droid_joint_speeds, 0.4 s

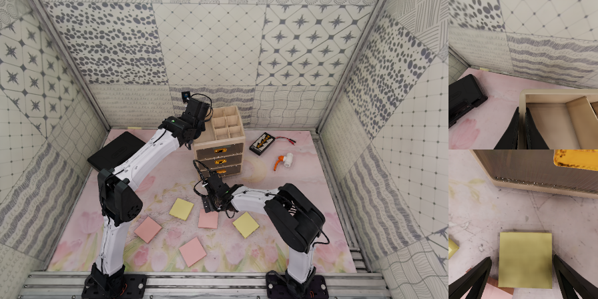R joints 46 106 59 -16 13 22, 313 -35 19, 46 17 -87, 34 -94 0, 93. L joints -34 125 129 -44 -40 -27, 531 80 273, 83 20 -52, 22 -97 -1, 9. Camera -114 -55 872, 64 0 -77, 0 -100 1

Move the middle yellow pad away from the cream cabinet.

[0.00, 0.00, 0.00, 0.00, 0.00, 0.00, 0.63, 0.00, 0.00, 0.00, 0.00, 0.00, 0.00, 0.96]
